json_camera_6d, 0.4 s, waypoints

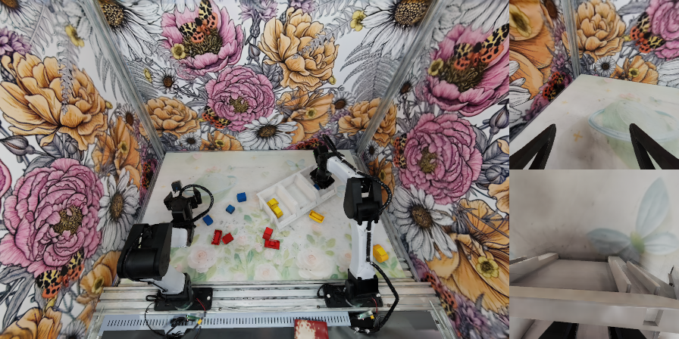R 325 78 1053, 12 49 86, 57 68 -46, 31. L -314 95 918, -31 -59 75, 95 -24 20, 93. Camera 887, 0 -65 -76
{"right": {"position": [0.325, 0.078, 1.053], "rotation": [0.812, -0.548, 0.203, 0.572, 0.677, -0.463], "gripper": 0.031}, "left": {"position": [-0.314, 0.095, 0.918], "rotation": [-0.060, -0.769, -0.636, 0.950, -0.240, 0.201], "gripper": 0.093}}

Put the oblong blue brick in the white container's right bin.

{"right": {"position": [0.323, 0.072, 1.052], "rotation": [0.820, -0.536, 0.202, 0.564, 0.695, -0.447], "gripper": 0.020}, "left": {"position": [-0.314, 0.095, 0.917], "rotation": [-0.060, -0.769, -0.636, 0.950, -0.240, 0.201], "gripper": 0.093}}
